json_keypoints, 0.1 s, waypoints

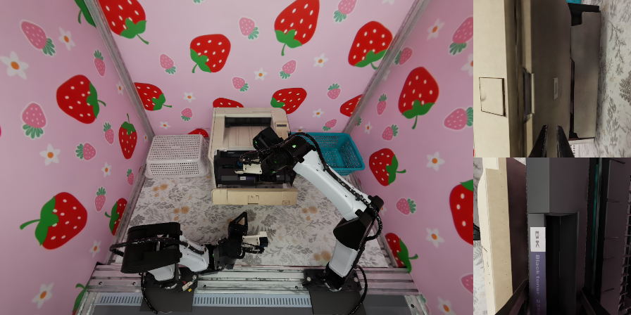R 302 -17 267, 27 32 -91, 96 2 29, 49. L 193 30 141, 93 -34 -11, -11 0 -99, 10. Camera -127 55 888, 64 1 -77, 1 -100 0
{"right": {"points": [269.3, -55.8, 376.2, 268.9, -17.8, 257.3, 334.7, -16.7, 277.3]}, "left": {"points": [81.3, 70.9, 153.9, 191.5, 29.7, 126.2, 194.9, 29.6, 156.2]}}

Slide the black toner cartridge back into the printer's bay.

{"right": {"points": [281.2, -46.8, 341.1, 301.6, -6.8, 229.1, 326.8, -6.5, 236.9]}, "left": {"points": [105.9, 71.5, 144.6, 217.2, 30.7, 123.4, 219.2, 30.8, 144.3]}}
